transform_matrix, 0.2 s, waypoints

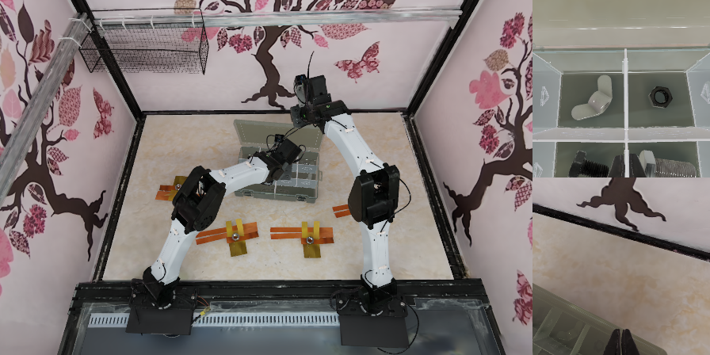R 547 -97 231, 66 25 -70, 35 -94 -1, 0. L 444 -26 58, 59 -3 -81, -8 -100 -2, 2. Camera -180 -25 995, 53 3 -85, 3 -100 -2
right matrix: 0.663 0.346 0.664 0.547 0.240 -0.938 0.249 -0.097 0.710 -0.006 -0.705 0.231; gripper: 0.000
left matrix: 0.805 -0.079 0.587 0.444 -0.074 -0.997 -0.032 -0.026 0.588 -0.017 -0.809 0.058; gripper: 0.002

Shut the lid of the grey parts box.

right matrix: 0.647 0.346 0.679 0.549 0.235 -0.938 0.255 -0.095 0.725 -0.006 -0.688 0.237
left matrix: 0.806 -0.078 0.587 0.443 -0.073 -0.997 -0.033 -0.026 0.587 -0.016 -0.809 0.058; gripper: 0.000
